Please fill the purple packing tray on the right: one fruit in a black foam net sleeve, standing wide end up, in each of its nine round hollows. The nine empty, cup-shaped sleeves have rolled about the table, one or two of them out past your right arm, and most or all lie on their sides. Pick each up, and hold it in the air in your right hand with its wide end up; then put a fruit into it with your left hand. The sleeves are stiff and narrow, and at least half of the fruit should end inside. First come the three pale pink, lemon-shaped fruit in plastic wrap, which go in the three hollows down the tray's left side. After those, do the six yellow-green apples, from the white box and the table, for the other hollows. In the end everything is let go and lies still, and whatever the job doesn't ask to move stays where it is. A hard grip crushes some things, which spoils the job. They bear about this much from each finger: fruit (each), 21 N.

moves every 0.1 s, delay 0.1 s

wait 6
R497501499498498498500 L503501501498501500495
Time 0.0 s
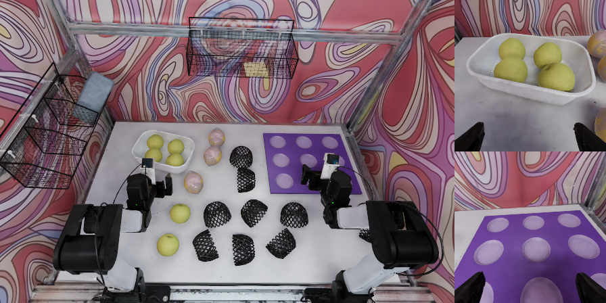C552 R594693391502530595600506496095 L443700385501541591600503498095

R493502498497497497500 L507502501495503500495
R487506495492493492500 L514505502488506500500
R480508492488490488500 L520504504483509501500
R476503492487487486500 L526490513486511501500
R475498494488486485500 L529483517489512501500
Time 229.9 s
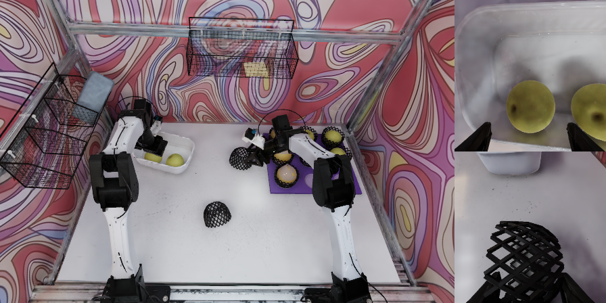C552 R530706410426566514525508596060 L434700413495596526596512474080

R515474477495522484500
R516477476495523485500
R517480476495523485500
R517482476495523485500
R518485474494523485500
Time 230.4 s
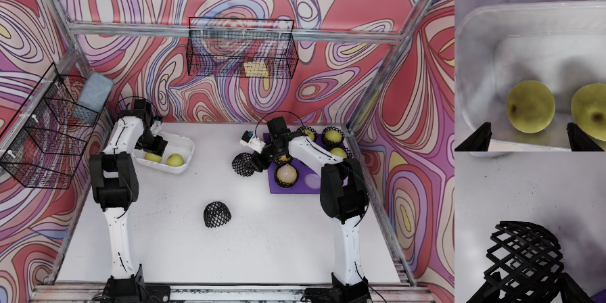C552 R532702400445581521549510587060 L434700413495596526596512474080

R519487471493523484500
R519488470493523485500
R518489470493522485500
R517490472494520487500
R515491474495519488500
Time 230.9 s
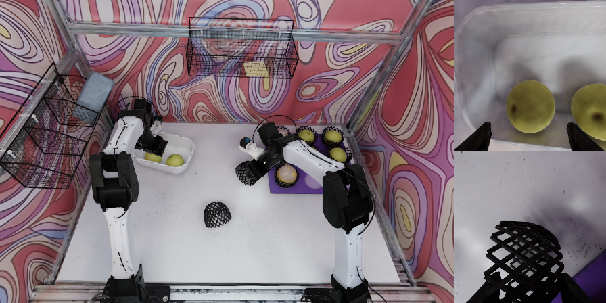C552 R534703390468592522569507572060 L434699413495596526596512474080

R515495479497515491500
R514497483498512493500
R513498489500509496500
R512501492500506497500
R511502492500504497500
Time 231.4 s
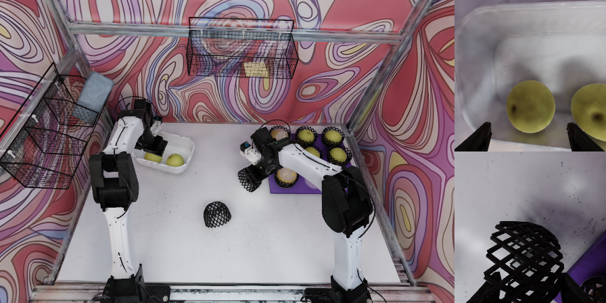C552 R535704385479595522579504561060 L434699413495596526596512474080

R511504492500502497500
R511504492499502497500
R510504492499501497500
R510504492499501496500
R510504492499501496500
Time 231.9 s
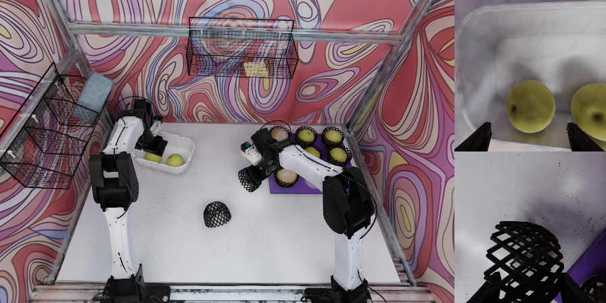C552 R535704385479595523580503560060 L434699413495596526596512474080

R510504492499501497528
R510503492499501497528
R509501494499501497515
R505495499
R503492501
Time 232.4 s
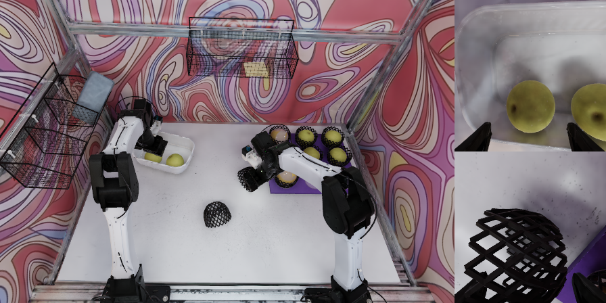C552 R537707383482596521580502559088 L434699413495596526596512474080

R502492501
R503487500
R504483499
R504470495
R504460492
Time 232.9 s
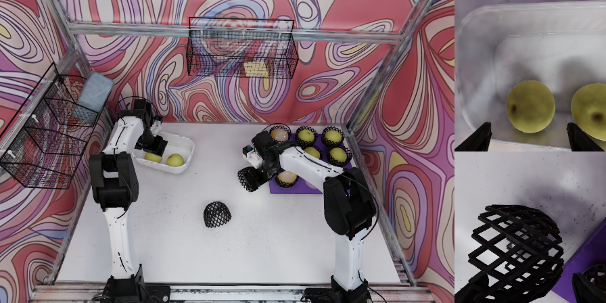C552 R538706383483596521581501559088 L434699413495596526596512474080

R505459492505503498500
R505461495509506496500
R506472498511506491500
R504483499511505487500
R503492499507504486500
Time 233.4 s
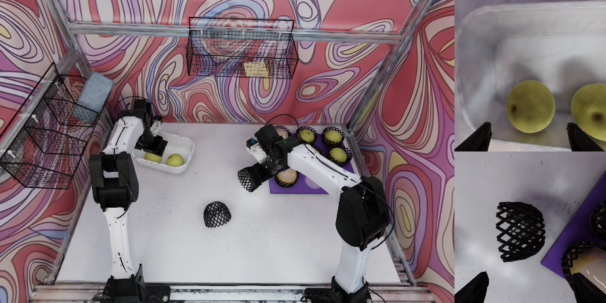C552 R540692380486595529583495556088 L434699413495596526596512474080

R503494500505504487500
R504494503504491487500
R502495505503479486500
R501499505501459480500
R499499504501443475500
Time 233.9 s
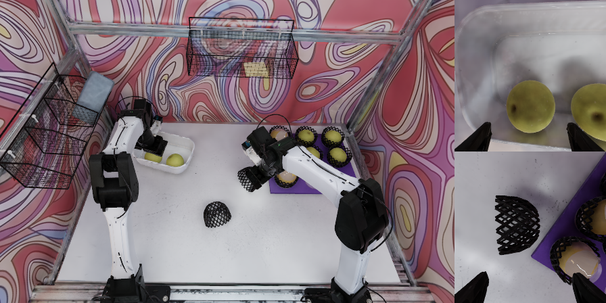C552 R541690379499594535578478558088 L434699413495596526596512474080

R498500505501433472500
R497501504500427470500
R497501504500425469500
R497501504500424469500
R496501504500435473500
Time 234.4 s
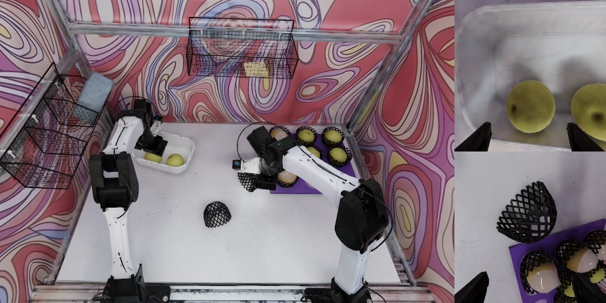C552 R542689379501594535510465593088 L434699413495596526596512474080

R496501503500446478500
R496501504501465484508
R496500503502480488508
R495503504503490491500
R495507504503495493500
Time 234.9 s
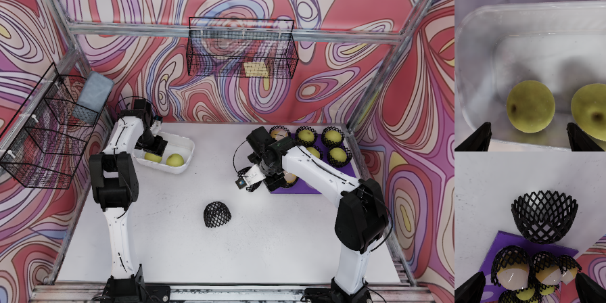C552 R543689379503593537449470580095 L434699413495596526596512474080

R496509505503497494500
R496512505502498496500
R497516504500498496500
R497518502499498497500
R497517501498498497500
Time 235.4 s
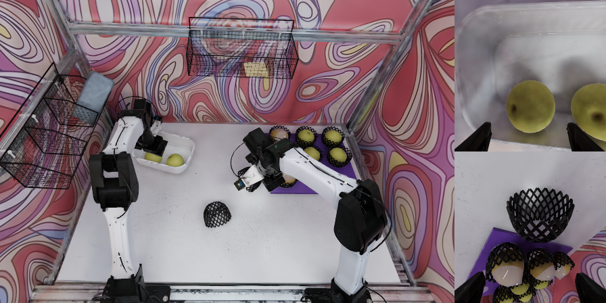C552 R542689380506591541446468578095 L434699413495596526596512474080

R497516501498498497500
R497515501497498497500
R497515500497498497500
R497515500497498497500
R497512500498498498500
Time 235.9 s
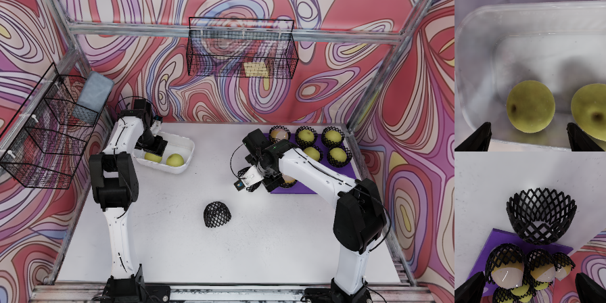C552 R542690380507591541446469578095 L434699413495596526596512474080

R498506501
R499502501
hold
hold
hold
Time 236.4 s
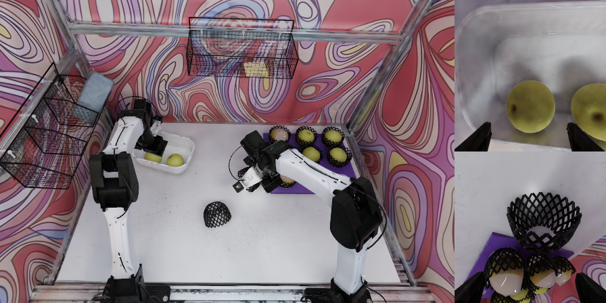C552 R542692381507591540444470577095 L434699413495596526596512474080

hold
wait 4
R497502502 L499498500500498500500
R494504506 L498496500500496500500
R489511512 L496498501500493500500
R483514518501499501500 L495500502500490500500
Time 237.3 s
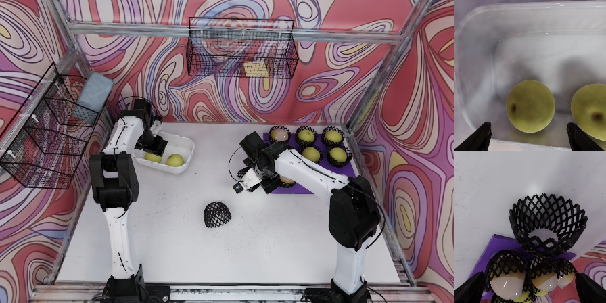C552 R542695381508592538443473578095 L434699412495597526596512475080

R481515520503499502500 L496508505502491500500
R482516520504499503500 L496516508503493501500
R485516517504499503500 L498523508502496501500
R487517515503500503500 L499527506
R490521509 L500527506500498500500
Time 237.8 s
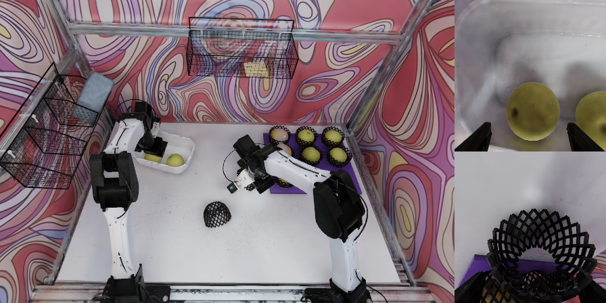C552 R537703386508592540443471577095 L433702413493596526597512481080

R492523505499500500500 L501529504
R492515504 L501527504
R493510503 L502527503
R495505502 L502523503
R496502501 L502522501497499500500
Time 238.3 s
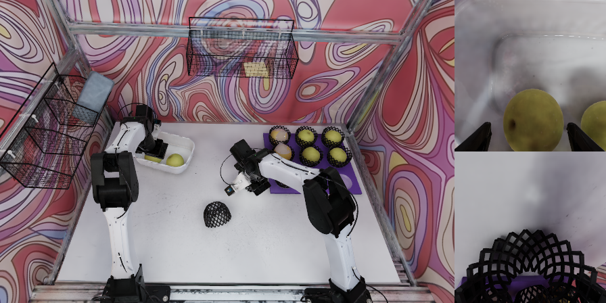C552 R535711388508592539442472577095 L433706414493595529598513482080

R497501500 L502522500496499500500
R498501500 L502522499496499500500
R498502499 L502522499496499500500
R498502499 L502522499496499500500
R498502499499500500486 L501520498496499500495
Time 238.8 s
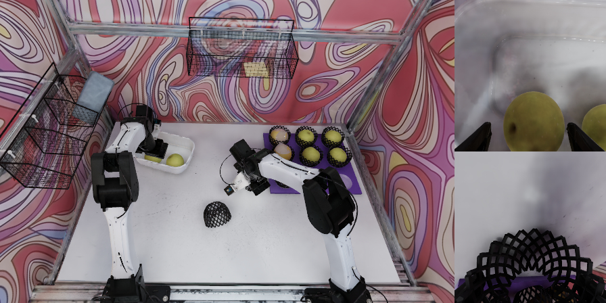C552 R534711388508591540443471577095 L433707415493595529598513483080

R499501499499500500486 L501514498497500500495
R499501500500500500492 L500505499499500500494
R500500500500500500493 L500501500500500500494
R500500500500501500493 L500500500500500500495
hold
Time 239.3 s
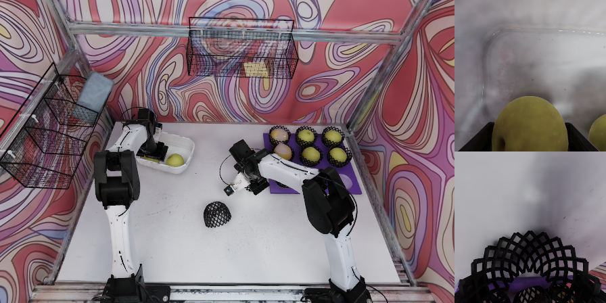C552 R534712388508591540442471577089 L433711414493596526598512483072

hold
hold
R501497500 L501497500
R503493499 L501493501
R505485497498501503490 L503483498497500500500
R507478495498501505490 L504474495495500500500
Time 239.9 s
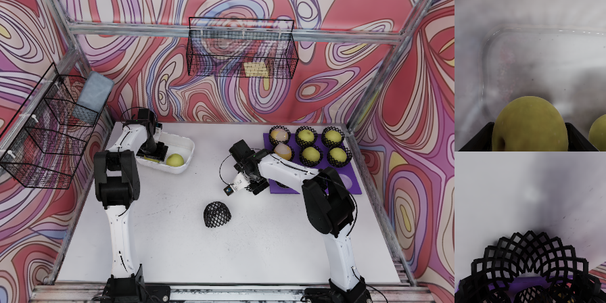C552 R534712388508591540443471577089 L433711414493596526598512483072

R506474494496502509490 L505460502498500500500
R504470492495503513490 L506449507502501500500
R504467493496503515490 L506448511505501500500
R502465495496505520490 L511449508507503498500
R501465494495505523490 L516453502506505496500
